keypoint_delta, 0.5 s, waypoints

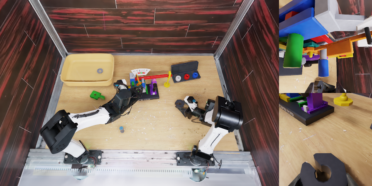R 255 963 452, -72 34 60, 64 0 77, 55. L -4 802 473, 54 33 78, 46 -89 5, 30. Camera 981, -1 87 49, 100 1 0

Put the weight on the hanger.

R493445499534497546484497479 L500500500502496500497504500
